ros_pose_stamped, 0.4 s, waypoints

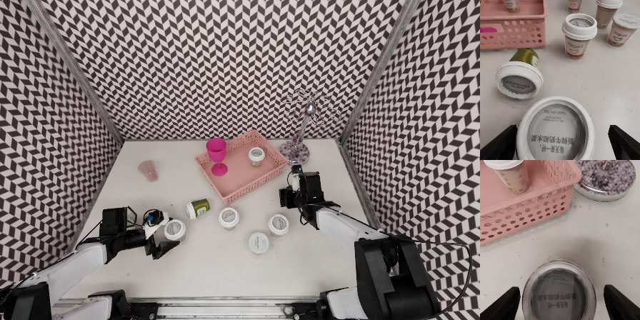R 384 -248 80, 70 11 -71, 16 -99 0, 83. L 234 186 72, 37 -78 -50, -89 -45 3, 87. Camera -44 -55 793, 64 1 -77, 0 -100 -1
right_pose: {position: {x: 0.3843, y: -0.2476, z: 0.0799}, orientation: {x: -0.921, y: -0.073, z: -0.381, w: 0.028}}
right_gripper: {position: 0.0830}
left_pose: {position: {x: 0.2340, y: 0.1865, z: 0.0722}, orientation: {x: 0.741, y: -0.447, z: 0.419, w: 0.275}}
left_gripper: {position: 0.0868}

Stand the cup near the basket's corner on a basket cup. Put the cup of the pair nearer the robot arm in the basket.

right_pose: {position: {x: 0.3907, y: -0.2462, z: 0.0665}, orientation: {x: -0.923, y: -0.075, z: -0.375, w: 0.029}}
right_gripper: {position: 0.0836}
left_pose: {position: {x: 0.2448, y: 0.1823, z: 0.0658}, orientation: {x: 0.746, y: -0.446, z: 0.424, w: 0.256}}
left_gripper: {position: 0.0878}
